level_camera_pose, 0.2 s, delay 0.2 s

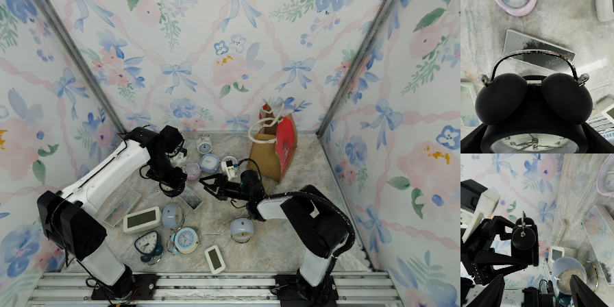R -94 631 356, -96 8 25, 12 99 12, 67. L -219 614 350, 0 100 2, 91 1 -41, 84. Camera 796, 0 78 63, 100 0 0
R476658339404508525512599512067 L445653337500600502591501459084

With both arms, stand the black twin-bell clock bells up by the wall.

R471656340403505525509599513066 L445653337500600502591501459061
